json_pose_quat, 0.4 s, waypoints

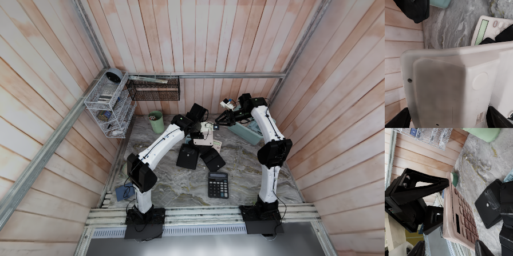R 402 -92 302, -5 93 -36, 39 -32 -87, 50. L 391 5 269, 56 -33 -76, -80 5 -60, 78. Camera -120 66 893, 63 -2 -78, -3 -100 0
{"right": {"position": [0.402, -0.092, 0.302], "rotation": [0.556, -0.807, -0.178, -0.090], "gripper": 0.050}, "left": {"position": [0.391, 0.005, 0.269], "rotation": [0.114, -0.609, 0.714, -0.326], "gripper": 0.078}}

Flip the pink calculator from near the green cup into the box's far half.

{"right": {"position": [0.412, -0.081, 0.299], "rotation": [0.555, -0.806, -0.176, -0.110]}, "left": {"position": [0.390, 0.005, 0.266], "rotation": [0.113, -0.610, 0.715, -0.321], "gripper": 0.055}}
